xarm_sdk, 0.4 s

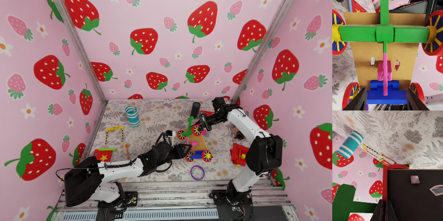R 325 -115 210, 3 81 -59, -81 -33 -49, 6. L 201 -57 192, 47 -84 -26, -32 -44 84, 53. Camera -132 66 863, 67 -2 -74, -2 -100 1
right.set_servo_cartesian([324.5, -115.2, 210.4, -139.9, 40.1, -39.5])
right.set_gripper_position(52)
left.set_servo_cartesian([201.4, -57.5, 192.2, 107.1, -28.4, 21.0])
left.set_gripper_position(465)

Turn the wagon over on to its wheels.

right.set_servo_cartesian([323.8, -114.8, 210.4, -141.9, 35.2, -40.5])
right.set_gripper_position(0)
left.set_servo_cartesian([206.0, -30.7, 190.8, 112.7, -30.5, 17.6])
left.set_gripper_position(467)
